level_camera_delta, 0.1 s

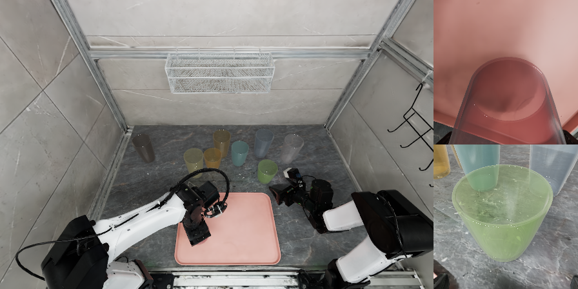R 269 740 400, -50 40 76, 84 1 55, 92. L -76 721 211, 0 100 0, 47 0 -88, 75. Camera 800, 0 77 64, 100 0 0

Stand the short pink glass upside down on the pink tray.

R476509532501500501500 L500510500500500500458
